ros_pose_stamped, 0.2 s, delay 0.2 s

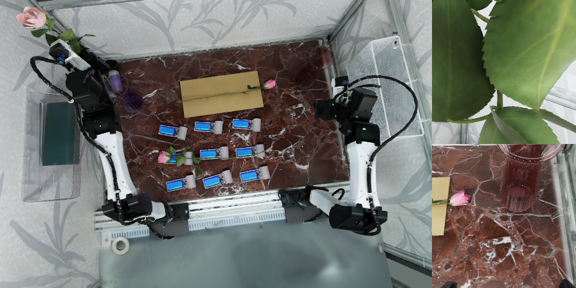R 360 -369 245, 66 1 -75, 1 -100 -1, 80. L 536 423 459, 94 33 -5, 33 -92 20, 3. Camera 108 72 1103, 16 -2 -99, -11 -99 0
right_pose: {position: {x: 0.3602, y: -0.3694, z: 0.2451}, orientation: {x: -0.936, y: -0.002, z: -0.351, w: 0.004}}
right_gripper: {position: 0.0801}
left_pose: {position: {x: 0.5359, y: 0.4228, z: 0.4592}, orientation: {x: -0.699, y: -0.189, z: -0.688, w: 0.046}}
left_gripper: {position: 0.0032}

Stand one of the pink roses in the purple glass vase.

right_pose: {position: {x: 0.3600, y: -0.3693, z: 0.2448}, orientation: {x: -0.937, y: -0.002, z: -0.350, w: 0.004}}
right_gripper: {position: 0.0792}
left_pose: {position: {x: 0.5260, y: 0.4212, z: 0.4222}, orientation: {x: -0.667, y: -0.200, z: -0.714, w: 0.068}}
left_gripper: {position: 0.0000}
